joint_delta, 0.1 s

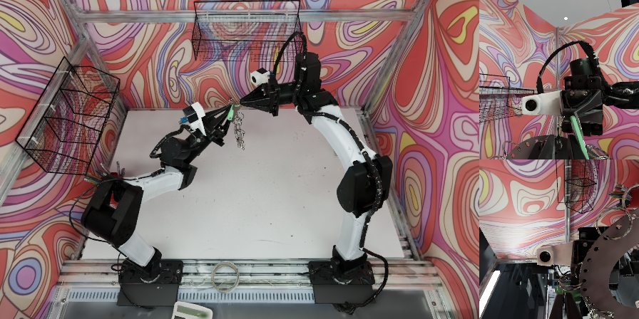R joints 19 109 108 -8 -83 82, 363 -1 417, -21 98 -3, -3 -3 -100, 1. L joints -27 91 48 78 26 -17, 350 42 396, 46 -73 51, -85 -53 1, 10. Camera -184 -1 937, 56 2 -83, 1 -100 -2

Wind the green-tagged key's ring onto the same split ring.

R501498500496498498499 L500500500500500500499
